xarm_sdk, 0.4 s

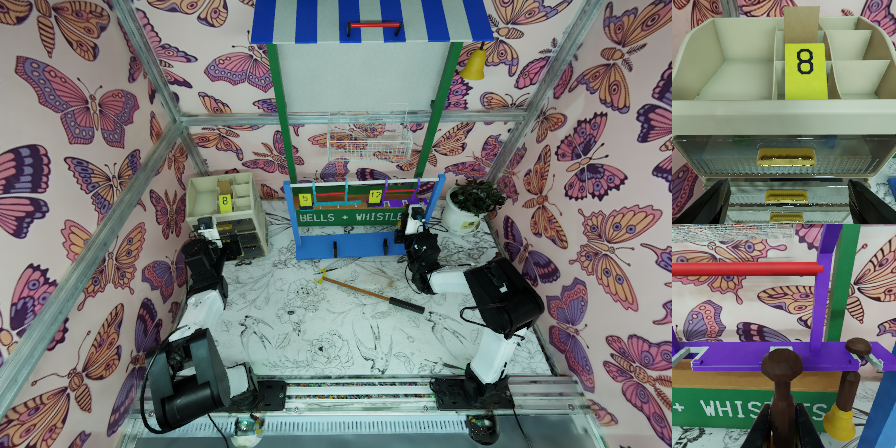R 486 -170 200, 100 4 0, 4 -100 1, 12. L 399 414 223, 96 15 -26, 15 -99 0, 75. Camera -115 62 903, 63 0 -78, -1 -100 -1
right.set_servo_cartesian([486.4, -170.0, 199.6, 127.9, -89.6, 54.6])
right.set_gripper_position(119)
left.set_servo_cartesian([399.0, 414.0, 223.2, -179.7, -75.2, 8.5])
left.set_gripper_position(719)

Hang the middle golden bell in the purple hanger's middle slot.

right.set_servo_cartesian([503.6, -167.8, 192.5, 167.3, -88.7, 15.2])
right.set_gripper_position(50)
left.set_servo_cartesian([398.9, 414.0, 223.0, -179.7, -75.2, 8.5])
left.set_gripper_position(729)
